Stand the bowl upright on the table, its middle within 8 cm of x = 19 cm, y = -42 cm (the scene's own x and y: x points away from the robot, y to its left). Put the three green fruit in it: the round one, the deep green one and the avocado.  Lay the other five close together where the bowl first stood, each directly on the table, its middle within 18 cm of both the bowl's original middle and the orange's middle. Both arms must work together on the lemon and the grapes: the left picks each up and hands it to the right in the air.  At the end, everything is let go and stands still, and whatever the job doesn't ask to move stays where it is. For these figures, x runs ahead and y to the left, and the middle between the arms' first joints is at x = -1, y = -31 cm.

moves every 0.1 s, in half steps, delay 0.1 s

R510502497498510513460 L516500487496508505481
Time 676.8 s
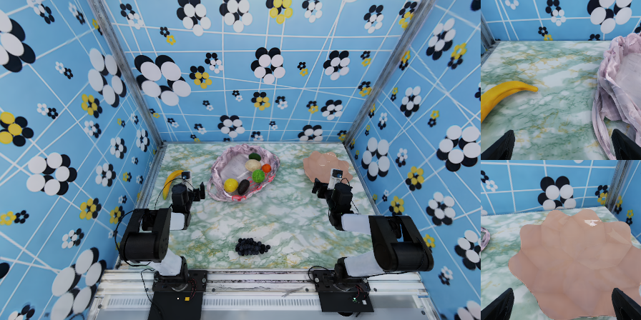C551 R604696378513537592599502485093 L444700378498535594600498503093

R518504492494520526460 L528500473490516510481
R528504489494528538477 L546498456485526518490
R534496490495534544500 L563494444482534521500
R539488492498538547500 L571504438477538524500
R539490492497538548500 L570516432473540526500
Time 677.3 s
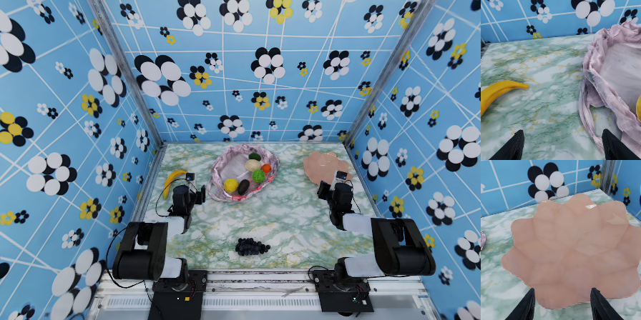C551 R606699376516544588595516474052 L450698372505539592600505493075

R537494489497540548500 L565526427470540528500
R537494489495540549500 L564526426468538529500
R536494487495540549500 L564524426468538529500
R538494486495540549500 L563516428470538528500
R535496485495538549500 L558506436473536529500
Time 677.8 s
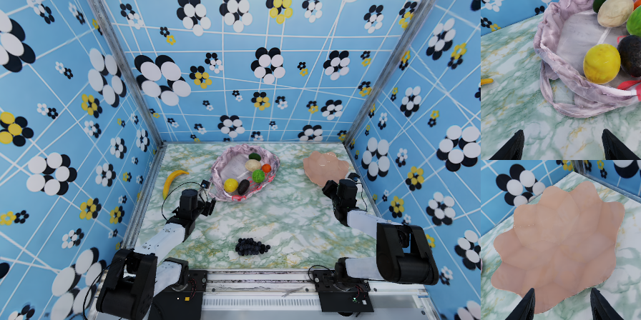C551 R612700373521554582579539453052 L465700359521554581593516466075

R532498487495538549500 L556498439475536530500
R527498487495536549500 L553498439475534530500
R525496488495534549500 L550498438476534531500
R524496486495534549500 L549498436476534531500
R524496486495534549500 L547496437478532530500
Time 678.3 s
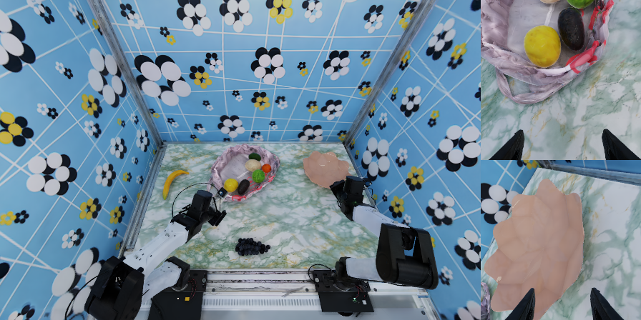C551 R619702370523564573553555435052 L479701347530570565577522440075

R522496486494532547500 L547496437478532530500
R520498487493530545500 L545500436476532531500
R510500490495522532500 L543500437476532531500
R501502493496512521500 L543500437478532530500
R495504496497506511500 L543498437478532530500
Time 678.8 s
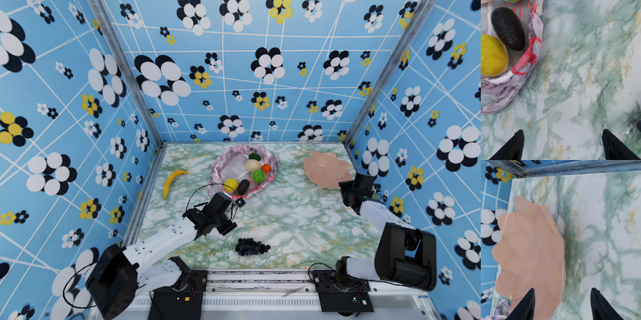C551 R623702367520571568525563427052 L492700334532582547556523421075

R497500499498504505500 L543498437478532530500
R499496503 L543498437478532530500
R502496503 L543496437478530530500
R502496503 L542498436478532530500
R502496503 L540496436478532530500
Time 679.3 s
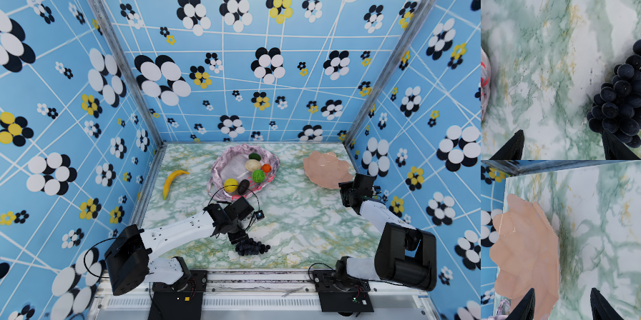C551 R622703367518573566521563425052 L504700322527592528532519407075

L519498453483522523500
L514498456482520521500
L512498456484520520500
L520496454484522520500
L514496463486518517500
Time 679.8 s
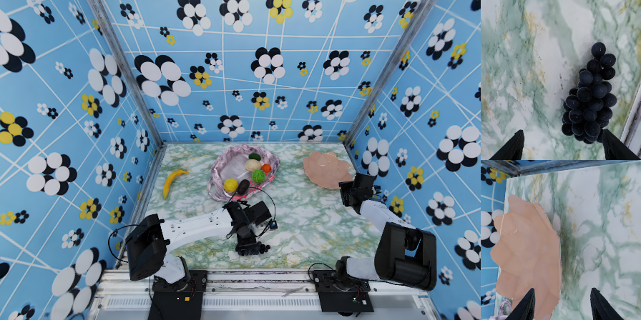C551 R622702367518572566521563425052 L512700314519597516516513402075

L505496468487514514500
L501496472487512514500
L505496472489512513500
L505496472489512513500
L501498477491510512500
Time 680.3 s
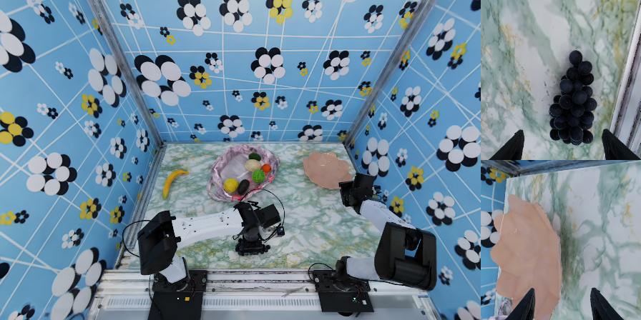C551 R622702367518572566521563425052 L516700310515598510508509401075

L499496478491510512500
L499496478491510512500
L501496477491512512500
L498496480491510509500
L493498483493506508500
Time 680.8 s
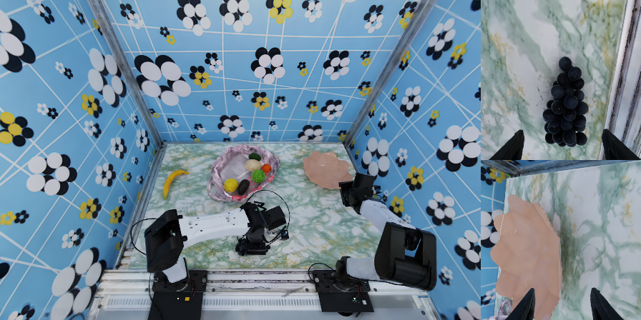C551 R622702367518572566521563425052 L519700308513599507504507400075

L490498487495504507500
L490496487495504507500
L489496488495504507500
L490496490495504507500
L492498490497504506500
L494500494497502504500
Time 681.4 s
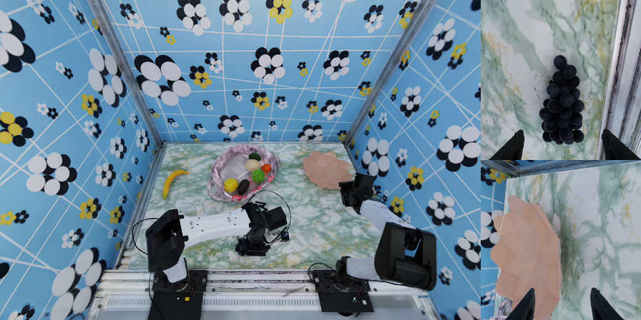C551 R623702367519572566521563425052 L518700307511599505502505400075

L495500496
hold
hold
hold
hold
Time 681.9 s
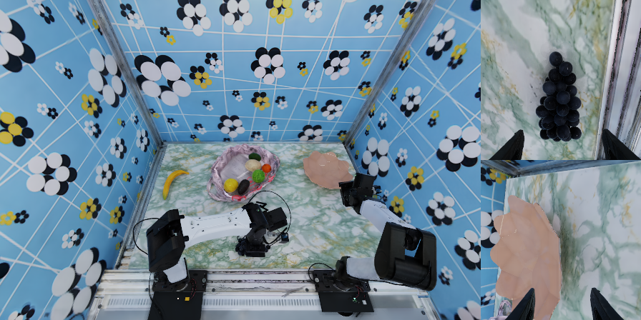C551 R623702367519572566521563425052 L517700306510599504501504400075

hold
R499514510 L500516504
R497528520 L500534504
R498536529 L498554505
R495534537 L495570503
R495524537507500501500 L497570504
R497514536510500501500 L503562505
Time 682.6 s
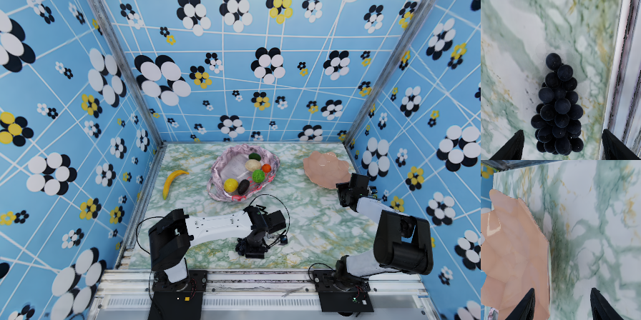C551 R623710369518575563521560423052 L517706305509600504500504400075

R499500528510502501500 L506544506
R498498526510500501500 L503538505
R497498523507500501500 L500536504
R495502519 L497532504
R494504515 L495532503
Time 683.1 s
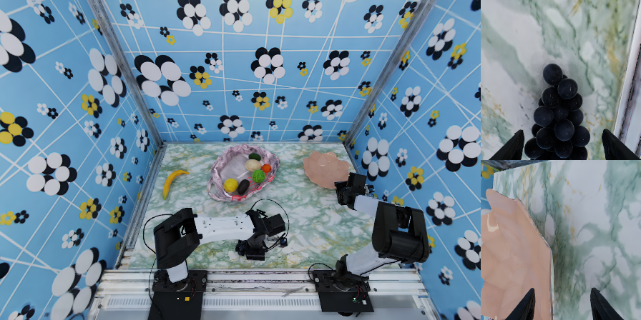C551 R623713373519574565521562424052 L519713306510599504500504400075

R493504513 L495530503
R495502512 L492526502
R494502510 L489526501
R494500510 L489526501
R494500510 L489526501
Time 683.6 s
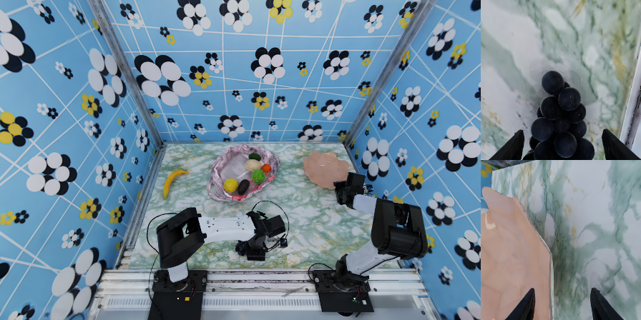C551 R623714375519574565521562424052 L519716306511599504500504400075

R494502510 L489524501
R494500510 L489522501
R495500507 L488522500
R494498506 L487520501
R494498506 L487518501
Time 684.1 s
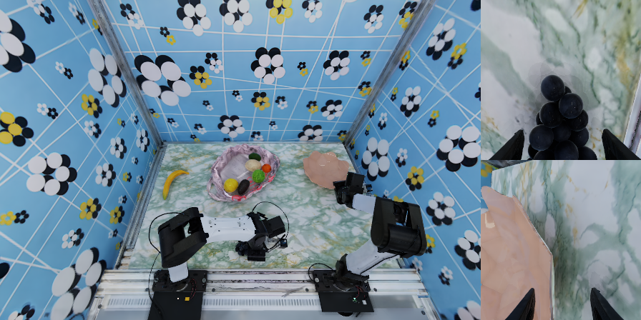C551 R623714375519573565521562424052 L520718306511599504500504400075

R494498506 L487516501
R494498506 L487516501
R496498505504500503460 L487516501
R498498501503502501460 L488512500
R498500501501500502467 L495506498
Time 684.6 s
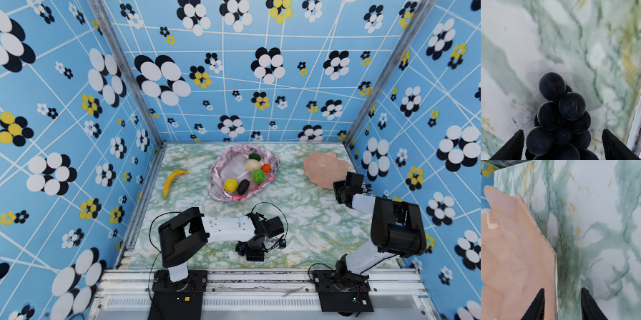C551 R623714376518573566521563425023 L518719306510599504500504400075

R499502498500500500486
R498504497
R499512489
R499512489
R499512489 L500500500500500500460
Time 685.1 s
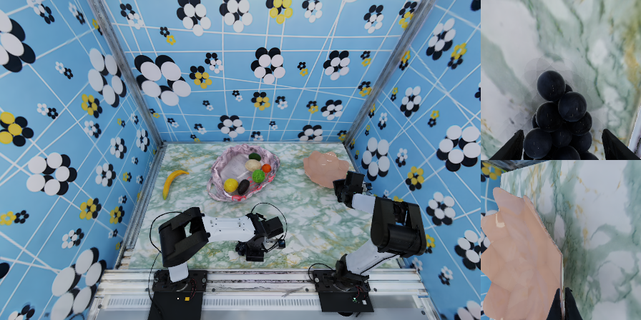C551 R623713378519571568521565427003 L518720306510599504500504400075

R499512489 L500500500500500500460
R499512489 L500500500500500500460
R499512489 L500500500500500500460
R499512489 L500500500500500500460
R499510489 L500500500500500500460
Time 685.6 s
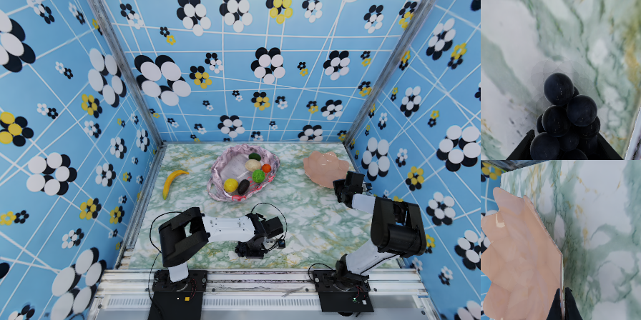C551 R623713377519571568521565427003 L518720306510599504500504400054

R500510491
R500510491
R500510491
R500510491
R500510491
R500510491
R498510492
R498508492
R498508492
R498508492
R498508492
R498508492
R499508494
R499506494
R499506494
R499506494
R499506494
R500506496
R500506496
R500506496
R500506496
R500506496
R500506496
R500506496
R500506496
R500484496 L500480500
R500464496 L500460500
R494438494498490501498 L501434502
R490416499503478501498 L506406506
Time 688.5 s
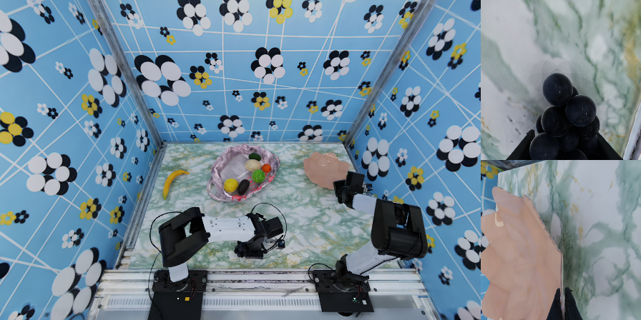C551 R622712375519573566521562425003 L517719306508600503500503400053

R476406495508466502498 L514390517499496487490
R459402493515458503498 L514388524494492481490
R445402492523452503498 L510400535488488475490
R437404494528450505498 L512408542485486469490
R435410497533450507498 L521416546484488463490
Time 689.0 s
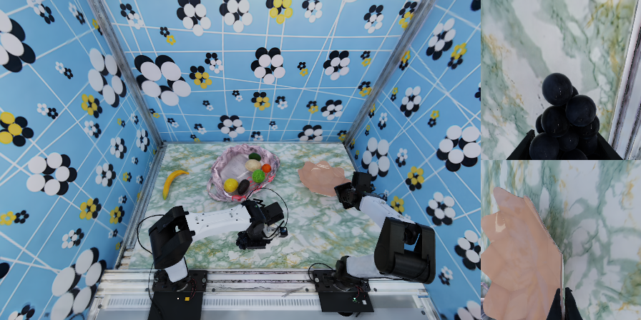C551 R617707363506582557535552422003 L519703312516599501507500400053

R433412503538450506498 L530416550485488460490
R430414507541452507498 L537418555485490456490
R430414507543452508498 L542420559485490456490
R430414509545452507498 L544428563484490454490
R427414509546450509498 L547436563484490454490
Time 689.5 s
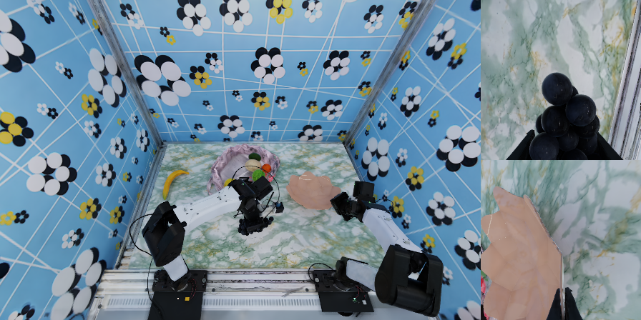C551 R606706349488585552552550431003 L521692325536593495519488403053

R426416511546450509498 L549444564484490454490
R426416511547450510498 L551444568485490453490
R424420512547450510498 L556438572487490452490
R422422511546450513498 L555434575488490449490
R422430511546450513498 L556432576488488449490
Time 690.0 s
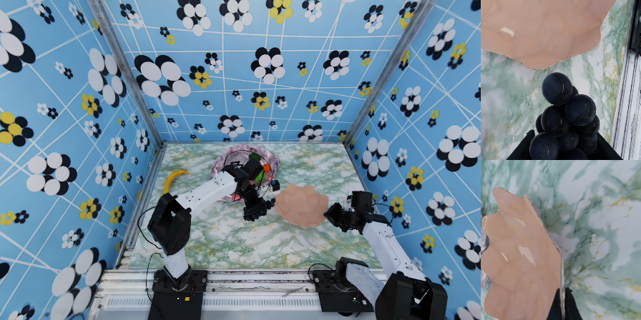C551 R594706338471584545568552447003 L525686339555583491526473407053

R424436512547450515498 L553432576486486450490
R428452515545452516498 L554430577485486449490
R431466516544452517498 L554428577487486448490
R443480525541456516498 L553424578487486448490
R456494531539458513498 L551422579487486448490
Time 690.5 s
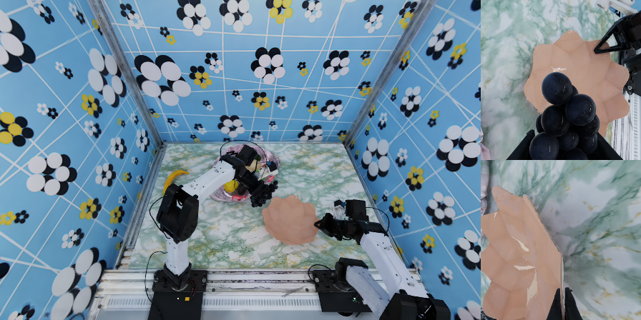C551 R583709329454581537576557470003 L531680354573567491529457414053

R472496545538468511498 L552418581489486447490
R483500548536478507497 L550418582489486447490
R492498548531488503497 L548416583490486449490
R502500545529496498497 L547414584491488448490
R508496544523500496497 L536420560497492458490
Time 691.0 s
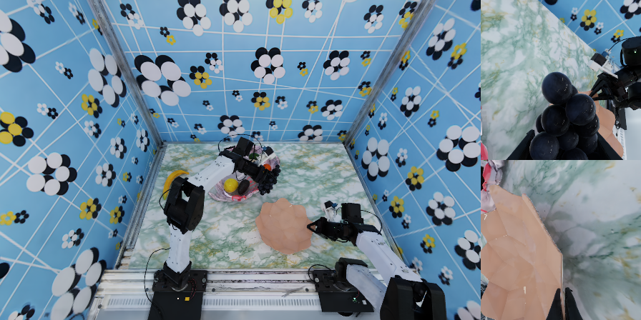C551 R576713329441573534575566489003 L536675370587548496529441425053

R512496542520502496497 L533422555498494460490
R513498541519504494497 L530420550502496462490
R514500538518506492497 L531424551502496462490
R516498537516508491497 L523432542504498470490
R518498536516508491497 L519434535505498472490
